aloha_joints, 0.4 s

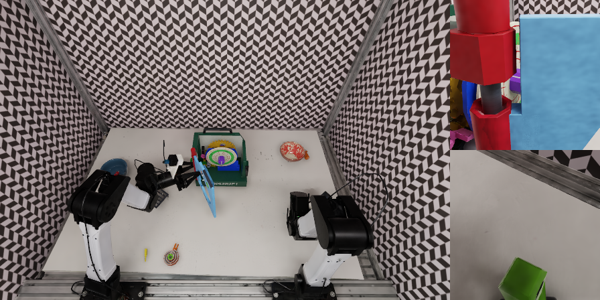R joints -1 99 17 37 44 36, 291 -424 13, 50 -70 -51, -82 -58 -1, 20. L joints -15 118 44 75 50 -1, 401 62 137, 41 -91 1, -91 -41 1, 42. Camera -109 -52 870, 64 0 -77, 0 -100 0
[-0.263, 2.053, 0.768, 1.306, 0.881, -0.013, 0.44, -0.013, 1.720, 0.295, 0.650, 0.762, 0.626, 0.21]

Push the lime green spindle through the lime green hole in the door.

[-0.263, 2.053, 0.768, 1.306, 0.881, -0.013, 0.00, -0.007, 1.584, 0.322, 0.384, 0.733, 0.590, 0.00]
